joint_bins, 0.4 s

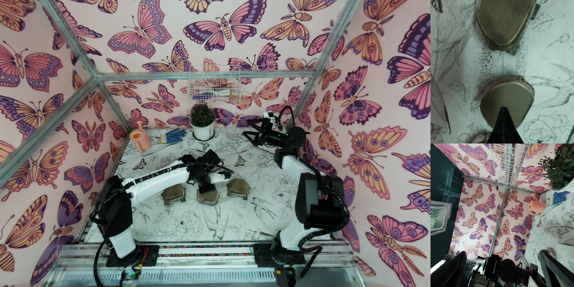R joints -6 99 62 61 -72 101, 421 -189 328, 38 92 12, 24 3 -97, 95. L joints -49 109 87 -54 6 28, 256 -23 100, 8 -27 -96, -98 -21 -2, 0. Camera -49 -48 798, 64 0 -77, -1 -100 -1

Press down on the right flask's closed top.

128 128 128 128 128 128 255 114 167 187 117 121 112 0
